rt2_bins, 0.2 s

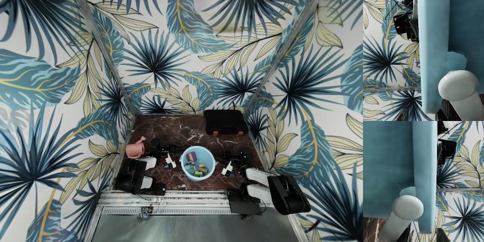R 189 -111 173, 11 99 -5, 1 5 100, 27. L 206 104 183, 6 -100 -4, 2 4 -100, 28. Camera -133 90 914, 64 4 -77, 6 -100 0

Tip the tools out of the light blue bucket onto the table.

0 125 131 128 128 129 132 181 124 125 127 128 128 125 182
